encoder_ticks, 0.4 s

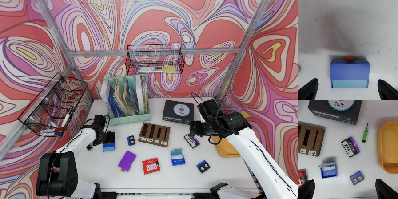R joints 22 72 84 -78 11 21, 259 -234 264, 45 -1 -90, -2 -100 0, 90. L joints 0 86 53 -43 -2 -7, 301 310 66, 25 3 -97, 14 -99 0, 90. Camera -89 3 843, 70 3 -71, 1 -100 -3
2293,2872,3009,1156,2171,2282,90,2051,3030,2655,1558,2027,1967,90

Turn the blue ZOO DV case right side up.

2293,2872,3009,1157,2171,2282,90,2041,3061,2636,1608,2024,1956,90
